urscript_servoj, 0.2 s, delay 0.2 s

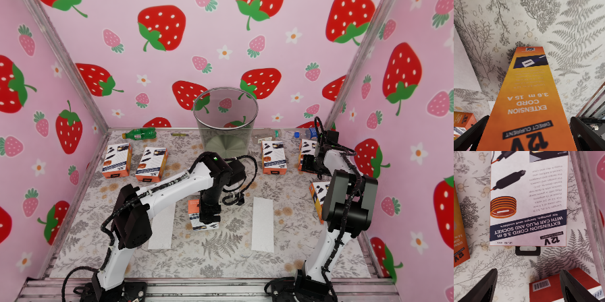R joints -16 113 82 -35 0 -1, 446 -431 81, 41 -11 -91, -25 -97 0, 71. L joints -54 124 116 -91 -6 31, 238 11 133, -1 20 -98, -100 -9 0, 91. Camera -116 -57 885, 63 0 -77, -1 -100 0
servoj([-0.2840, 1.9701, 1.4371, -0.6098, -0.0034, -0.0244]) # right
rq_move(63) # right
servoj([-0.9403, 2.1689, 2.0189, -1.5943, -0.1094, 0.5344]) # left
rq_move(11) # left

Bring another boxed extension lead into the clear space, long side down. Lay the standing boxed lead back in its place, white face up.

rq_move(60) # right
servoj([-0.9143, 2.0694, 1.9518, -1.4987, -0.0182, 0.5983]) # left
rq_move(0) # left
